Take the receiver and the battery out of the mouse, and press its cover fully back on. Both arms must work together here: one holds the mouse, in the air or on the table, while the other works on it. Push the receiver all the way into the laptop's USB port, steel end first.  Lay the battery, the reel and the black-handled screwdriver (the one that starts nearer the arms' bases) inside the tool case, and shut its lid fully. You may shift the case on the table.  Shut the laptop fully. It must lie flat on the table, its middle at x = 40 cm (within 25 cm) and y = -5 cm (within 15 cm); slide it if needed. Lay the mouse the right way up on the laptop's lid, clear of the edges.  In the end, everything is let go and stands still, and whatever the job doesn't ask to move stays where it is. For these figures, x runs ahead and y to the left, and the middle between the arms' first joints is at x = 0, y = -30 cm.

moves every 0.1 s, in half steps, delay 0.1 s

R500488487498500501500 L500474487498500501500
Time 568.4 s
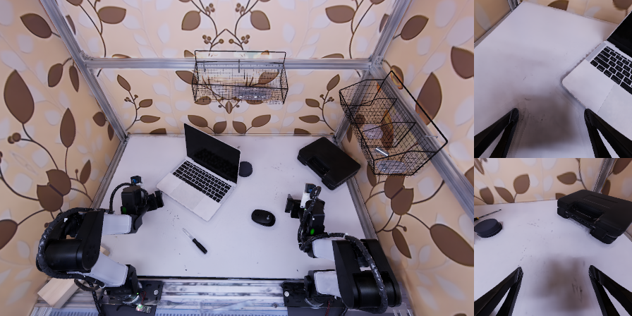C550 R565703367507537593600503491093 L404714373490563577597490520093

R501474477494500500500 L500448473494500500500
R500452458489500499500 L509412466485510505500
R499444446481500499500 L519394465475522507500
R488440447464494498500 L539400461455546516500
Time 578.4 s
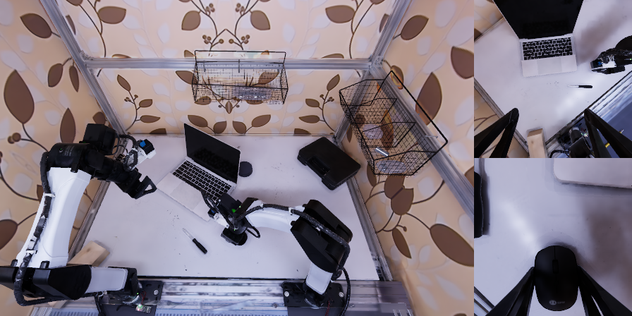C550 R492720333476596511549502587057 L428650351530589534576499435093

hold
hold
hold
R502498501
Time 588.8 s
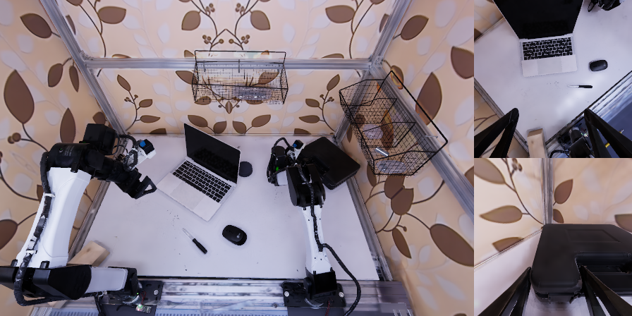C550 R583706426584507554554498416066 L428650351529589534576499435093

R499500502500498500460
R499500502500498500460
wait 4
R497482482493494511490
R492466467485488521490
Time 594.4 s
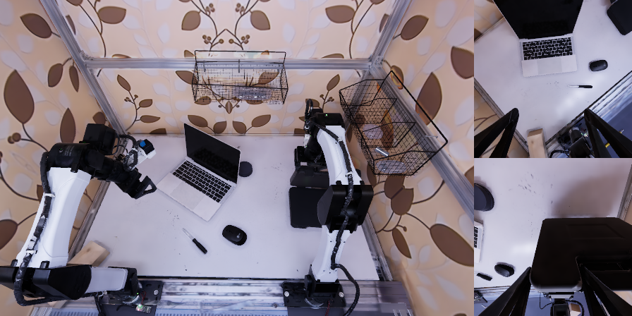C550 R565676378501600509599500490066 L428650351529589534576499435093

R500500487
R499500488
R499500488
R500500487
R500500487
R500500487
R500500487
R500500487
R500500487
R500500487496502499519
R500500487496502499519
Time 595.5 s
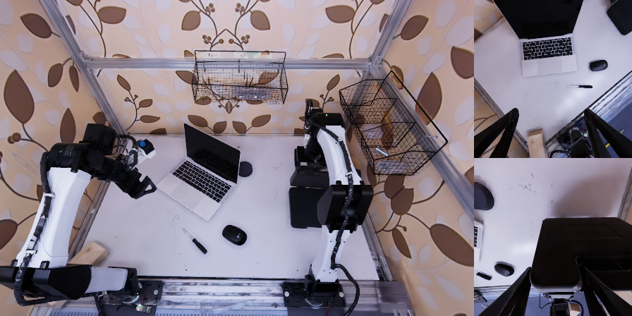C550 R565676378500600509600500490066 L428650351529589534576499435093

R503500489496502499518
R502494501
R503492510
R501492510506502500500
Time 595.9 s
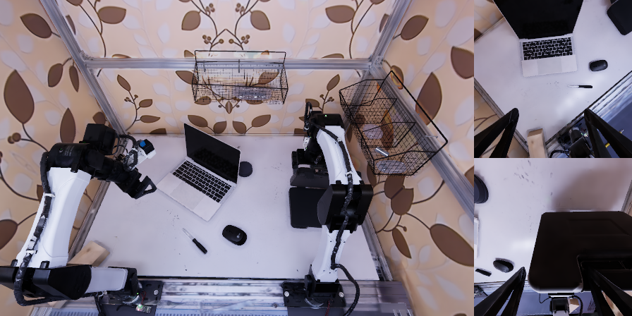C550 R565677375500600504600500490084 L428650351529589534576499435093

R501492512506502500500
R501492512506500500500
R501492512506500500500
R501494510506500500500
R501496510
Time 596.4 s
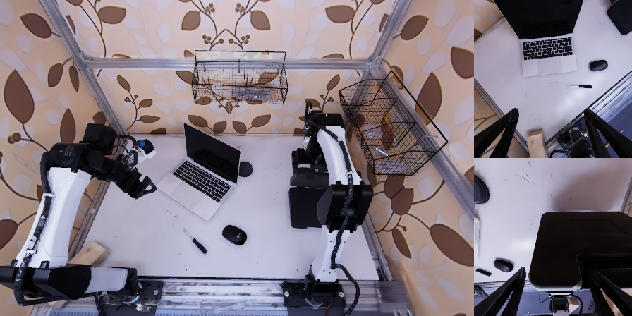C550 R565677375500600505600500490084 L428650351529589534576499435093

R501498510
R501498510
R501498510
R501498510
R499498511
R499498511
R498500509
R498500509
R498500509
R498500509
R500488508522500498500
R502476506541500496500
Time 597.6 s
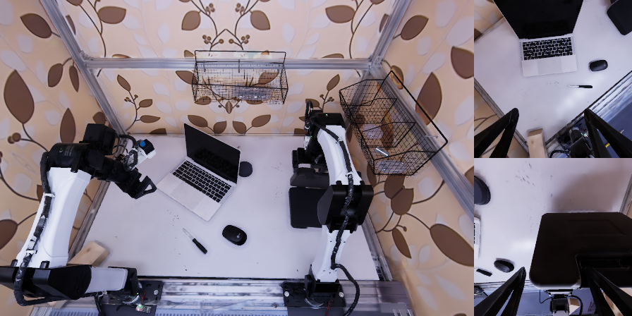C550 R565676376500600506599500490084 L428650351529589534576499435093

R505454494565500493500
R507430494585502491500
R504448480572502491500
R500476471552502493500
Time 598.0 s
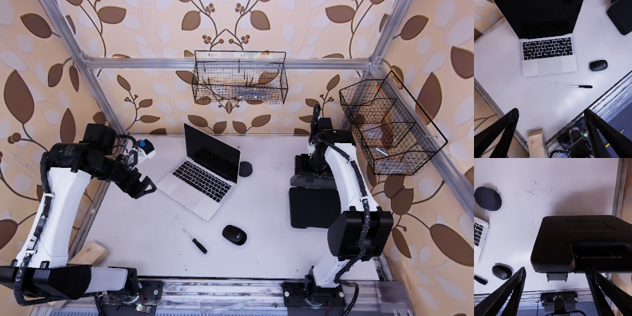C550 R565669367502593536599502490084 L428650351529589534576499435093

R496512487530502495500
R496536499518502497500
R499544517510502497500
R503544524505502496500
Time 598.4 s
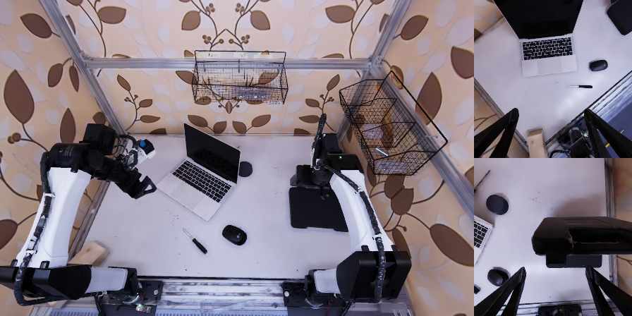C550 R564673363502590544600502491084 L428650351529589534576499435093

R504524536505502496500
R505512544505502496500
R507504550
R508492556505502496500
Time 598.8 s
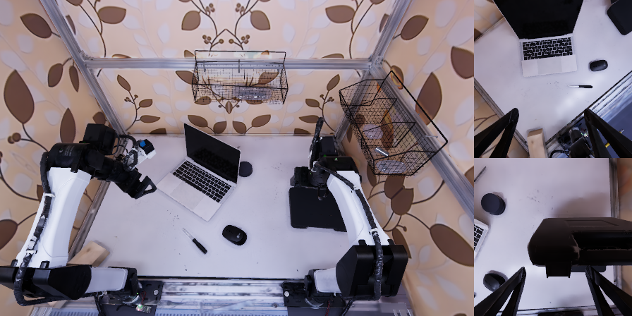C550 R564676366502590543600502491084 L428650351529589534576499435093

R509482558507502496500
R508484556507500496500
R508490550505500496500
R509494545
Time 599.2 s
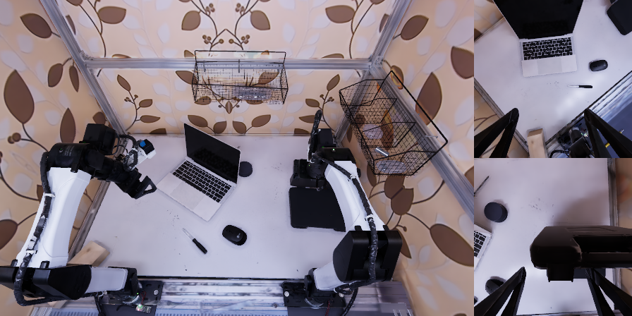C550 R564674373502589545600502491084 L428650351529589534576499435093

R509496537
R509498531
R508500521
R506502515
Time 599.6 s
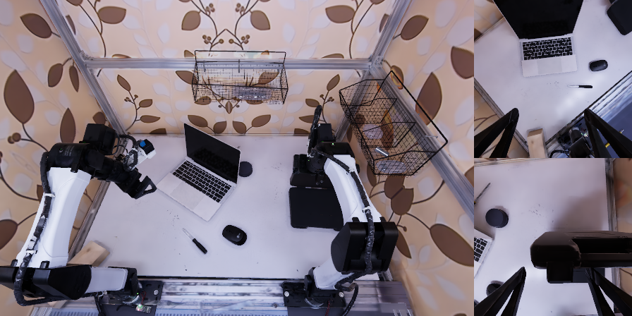C550 R565673377503589546599502490084 L428650351529589534576499435093

R506502513
R504502513
R503502512
R503502512
R503502512
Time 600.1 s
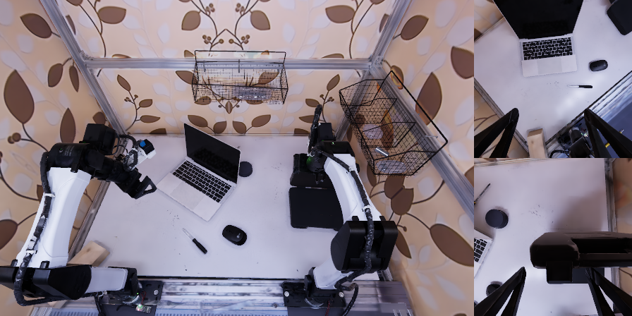C550 R565673377503589545600502490084 L428650351529589534576499435093

R505500509
R504498507
R504498505
R504498505
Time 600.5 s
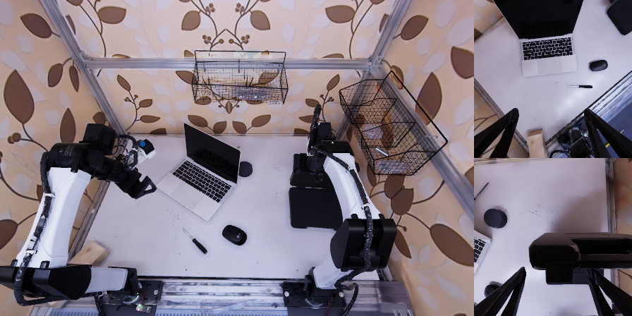C550 R565673378503589545600501491084 L428650351529589534576499435093

R501498504
hold
hold
hold
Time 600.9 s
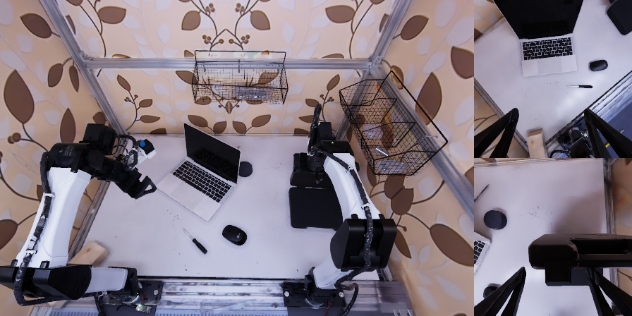C550 R566673378504589546600501491084 L428650351529589534576499435093

hold
R497486484
R496470466
R460450470495472504509
R426432476492444509509
R381430514500410513505
R349460539499388517500
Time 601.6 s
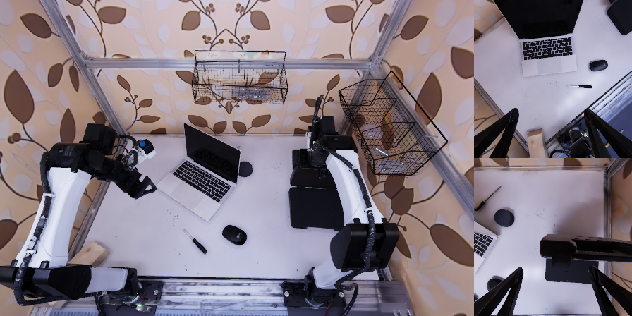C550 R559660380495586550600501509092 L428650351529589534576499435093

R352524563499386517500
R364564576503392518500
R381596577508400521500
R387600584518406524500
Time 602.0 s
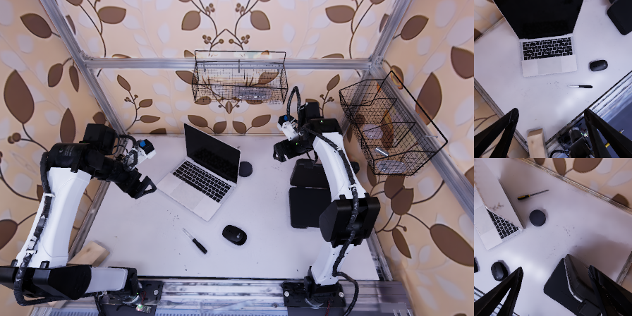C550 R540669393466586539582507556092 L428650351529589534576499435093

R387604582527408527500
R387604577534408530500
R388610567541410534500
R390614558544410537500
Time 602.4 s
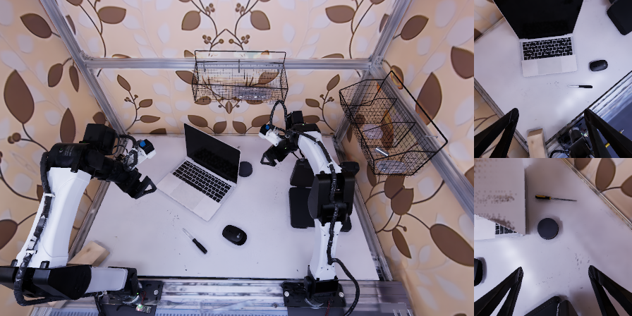C550 R527690406444578528552507585092 L428650351529589534576499435093

R414598532531432533500
R436582511514454525500
R457536494506472519500
R468498491505482515500
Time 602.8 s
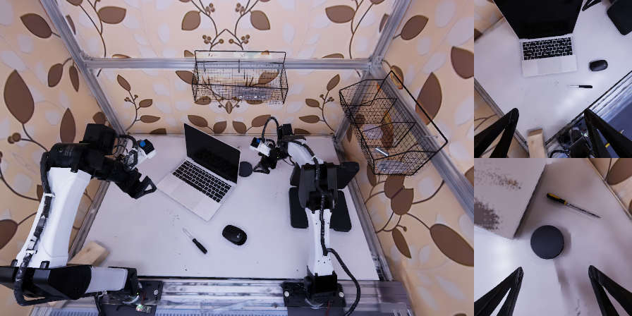C550 R519708410431570519529502596092 L428650351529589534576499435093

R472484490502488514500
R475486487499490511500
R476490484497492509500
R478492482495494510500
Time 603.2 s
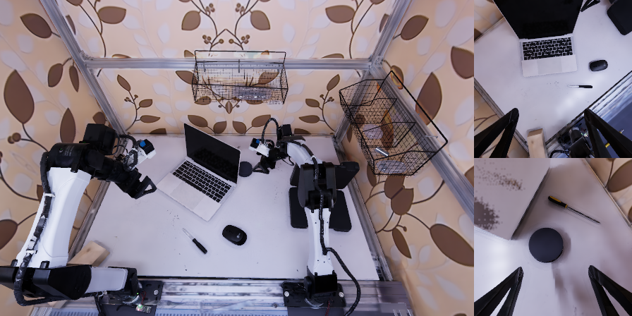C550 R518707411429568520526499597092 L428650351529589534576499435093

R480496483494494508500
R487498485493496506500
R495502489495498504500
R500502494
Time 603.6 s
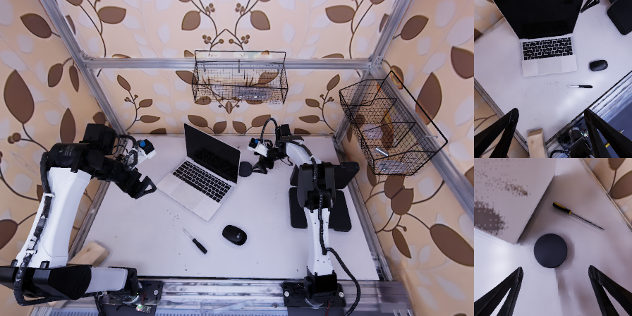C550 R515706410426565517523501597092 L428650351529589534576499435093

R503504495
R503504497
R503504497
R504504499
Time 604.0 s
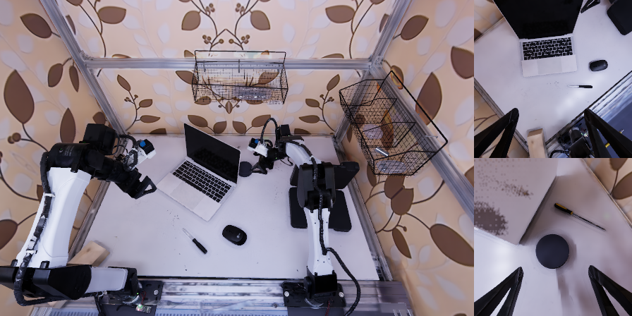C550 R515706409426565516523502597092 L428650351529589534576499435093

R504504499
R504504499
R504504499
R504504499
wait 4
R484514503
R468528503
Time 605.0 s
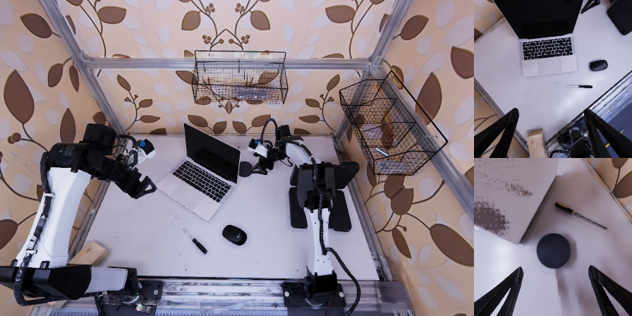C550 R515706409426565516523503597092 L428650351529589534576499435093

R470526505
R462532507
R465536510
R470542511
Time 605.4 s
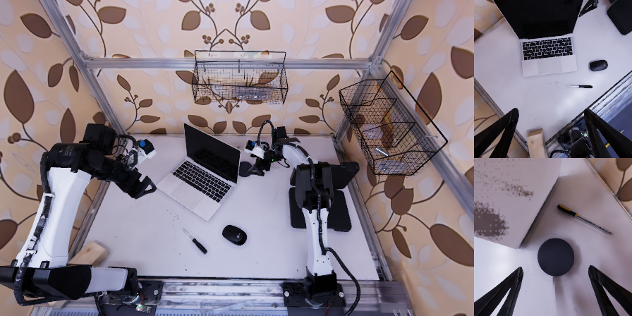C550 R511708409425564516522501598092 L428650351529589534576499435093

R474544510
R476538511
R480534510
R482530510
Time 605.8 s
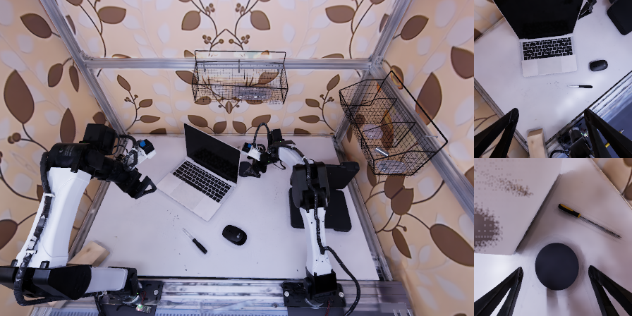C550 R507712409425565515522502598092 L428650351529589534576499435093

R486526508
R486528508
R487532506
R487534506
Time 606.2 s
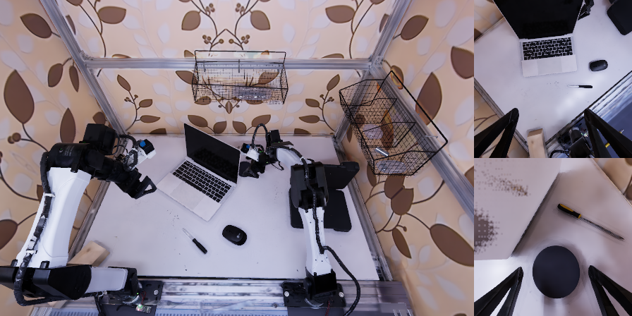C550 R506714410425565516522501598092 L428650351529589534576499435093

R489528505
R491522505
R493520504
R493518504
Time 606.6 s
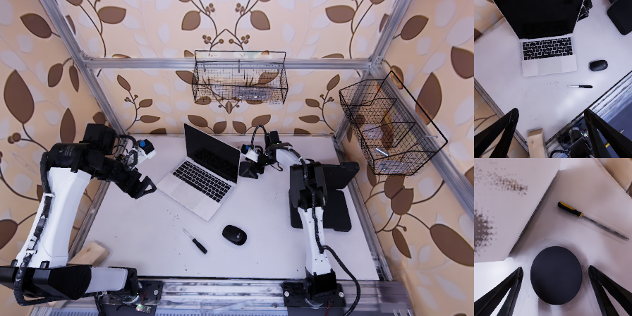C550 R506715410425565516522502597092 L428650351529589534576499435093

R493518504
R492516502
R494510502
hold
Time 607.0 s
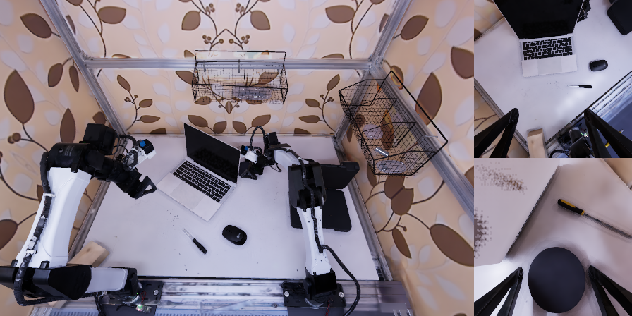C550 R505718410426566516523503597092 L428650351529589534576499435093

R501496504
R502496501
hold
R502496501
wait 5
R501498502500498500494
R501496502500498500494
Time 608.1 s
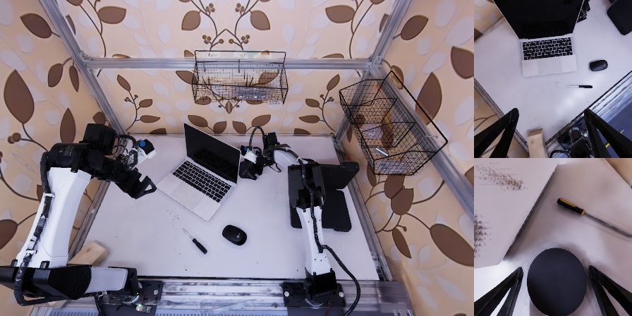C550 R505718410426566516523503597090 L428650351529589534576499435093

R500496500500498500488
R500500500500498500488
R499504498500498500488
R499502498500498500488
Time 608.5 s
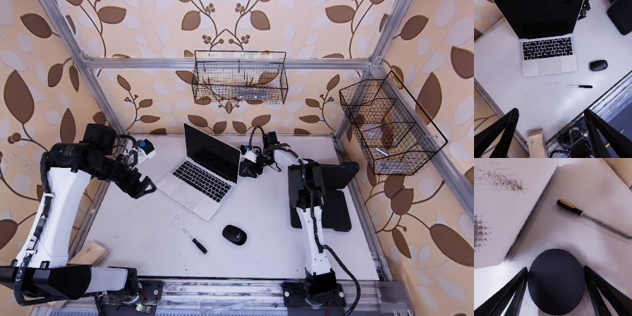C550 R505717411426566516523502597077 L428650351529589534576499435093

R499502498500498500488
R499502498500500500494
R499502498500500500494
R499502498498500501494
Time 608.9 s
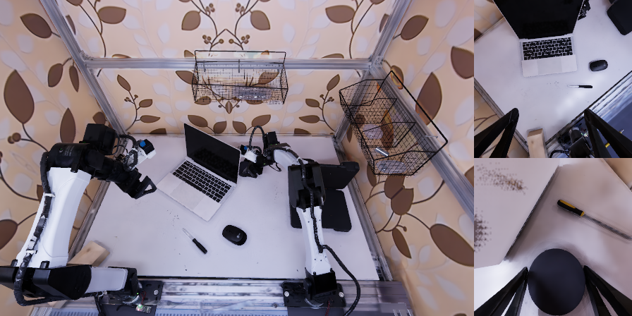C550 R505717411426566516523502597076 L428650351529589534576499435093

R500502500498500501504
hold
hold
hold
hold
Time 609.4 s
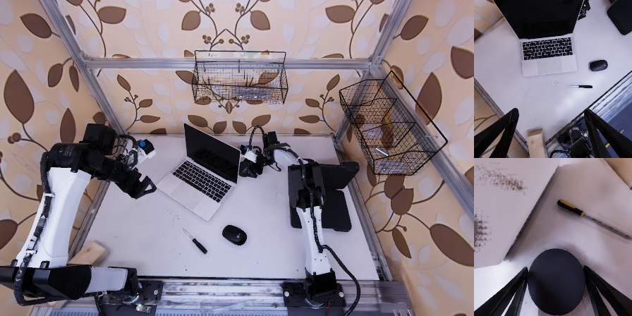C550 R505717411426566515523503597076 L428650351529589534576499435093

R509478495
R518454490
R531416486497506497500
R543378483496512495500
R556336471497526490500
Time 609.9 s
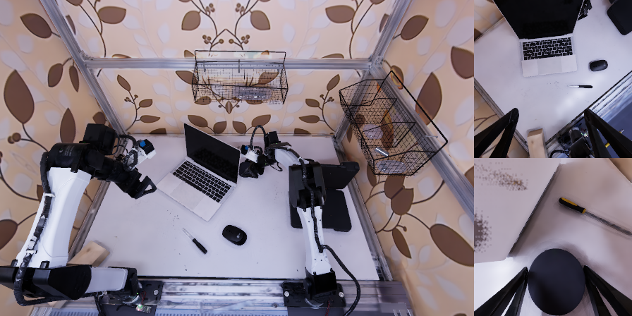C550 R508715408427568512524508597076 L428650351529589534576499435093

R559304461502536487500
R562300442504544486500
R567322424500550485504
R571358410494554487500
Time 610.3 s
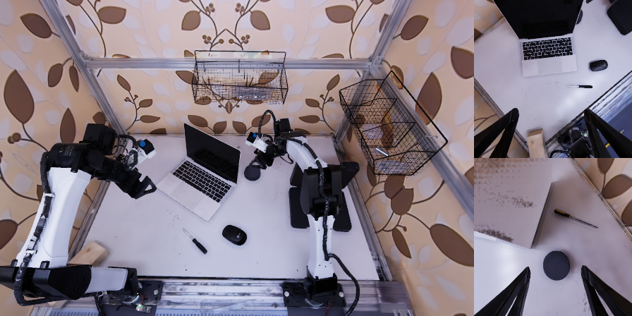C550 R516686402434570526540503592069 L428650351529589534576499435093

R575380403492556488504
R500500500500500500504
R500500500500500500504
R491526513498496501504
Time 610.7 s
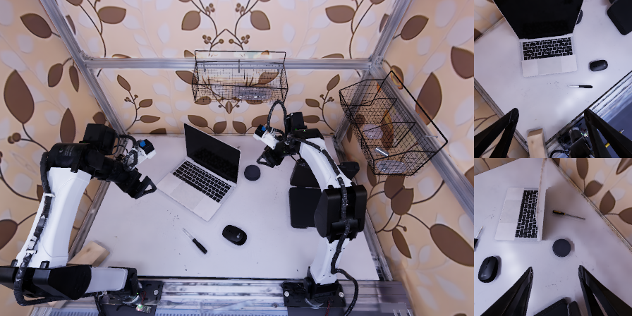C550 R520676397439572533549503587061 L428650351529589534576499435093

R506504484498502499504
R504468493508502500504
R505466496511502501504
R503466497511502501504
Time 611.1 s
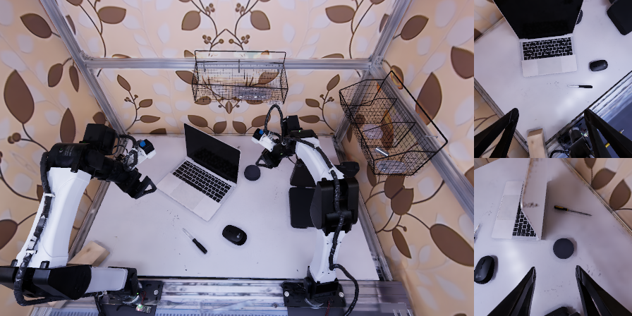C550 R521681395439574529549507587052 L428650351529589534576499435093

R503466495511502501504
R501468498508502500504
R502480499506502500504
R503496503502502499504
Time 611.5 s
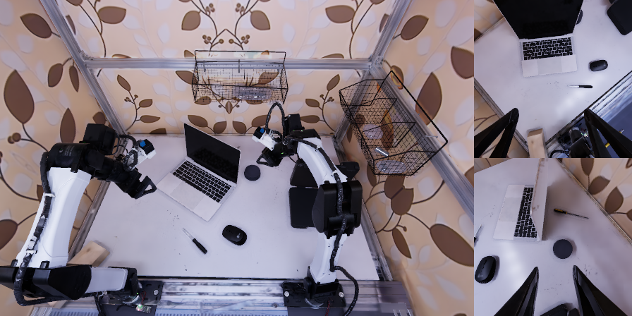C550 R521676394439572532549504587044 L428650351529589534576499435093

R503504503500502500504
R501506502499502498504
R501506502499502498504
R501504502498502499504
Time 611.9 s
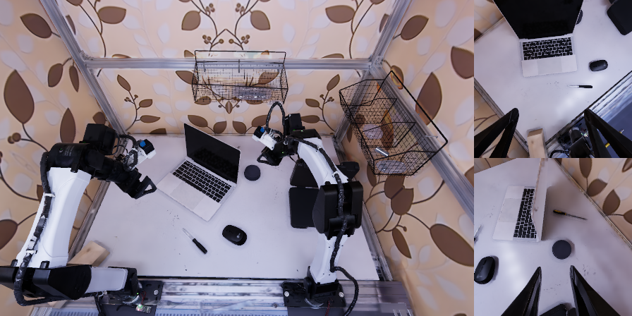C550 R521676394439572533550503587036 L428650351529589534576499435093

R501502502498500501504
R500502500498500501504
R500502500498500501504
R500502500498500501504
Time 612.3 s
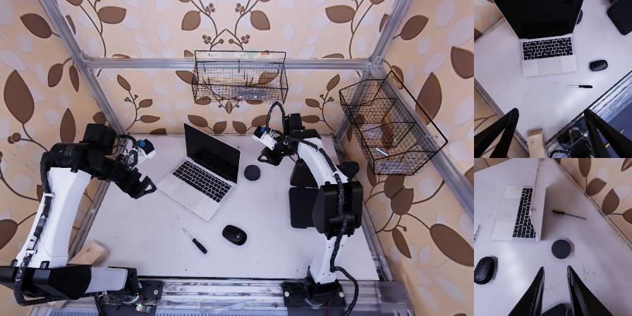C550 R521676394439573533550503586027 L428650351529589534576499435093

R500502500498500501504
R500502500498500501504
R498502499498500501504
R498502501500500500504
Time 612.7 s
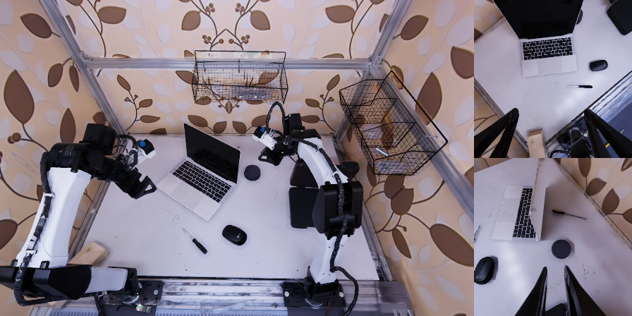C550 R521676394439573533550503586019 L428650351529589534576499435093

R498502501500500500504
R500502500500500500504
R500502500500500500504
R500502500500500500504
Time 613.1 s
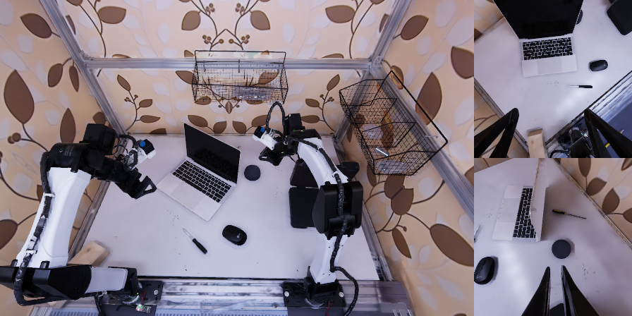C550 R521676394439573533550503586011 L428650351529589534576499435093

R500502500500500500504
R500502500500500500504
R500502500500500500504
R500502500500500500504
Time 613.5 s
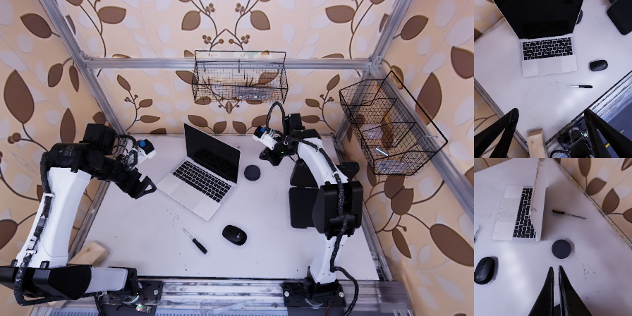C550 R521676394439573533550503586003 L428650351529589534576499435093

R500502500500500500504
R500502500500500500504
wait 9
R498526515502508501540
R497552532506518500540
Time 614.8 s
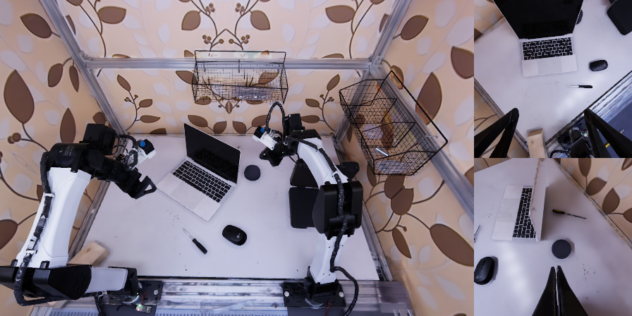C550 R521677395439572533551503586015 L428650351529589534576499435093

R495582547511534503540
R493588562520544504540
R492580563528552510540
R492562565536558516527
